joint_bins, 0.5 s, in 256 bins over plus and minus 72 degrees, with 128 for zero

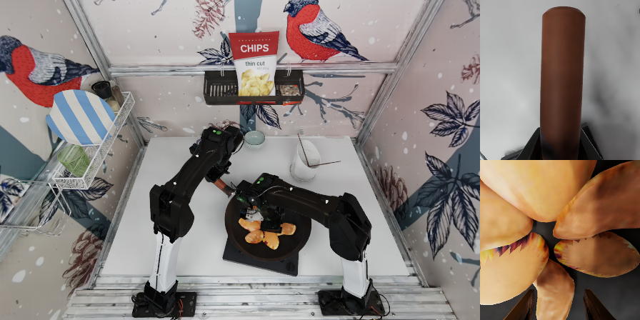R joints 52 114 94 -84 15 -23, 233 -79 100, 3 -33 -94, 97 -21 10, 47. L joints -28 122 126 -91 -20 -80, 390 162 182, 19 29 -94, 80 -60 -2, 31. Camera -119 51 884, 64 0 -77, -1 -100 -1

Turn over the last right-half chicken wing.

128 128 128 128 129 128 135 128 128 128 128 128 128 70
